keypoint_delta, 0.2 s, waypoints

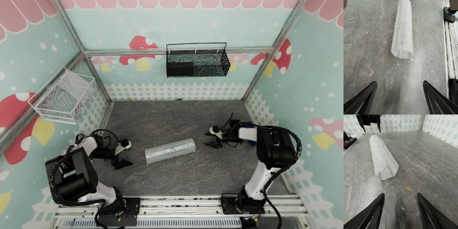R 226 745 406, -89 42 16, 18 2 98, 65. L -244 722 287, 73 67 15, 32 -14 -94, 93. Camera 796, 0 77 63, 100 0 0

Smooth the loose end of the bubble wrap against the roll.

R500500500499500496501500505 L500488500501502501513475516
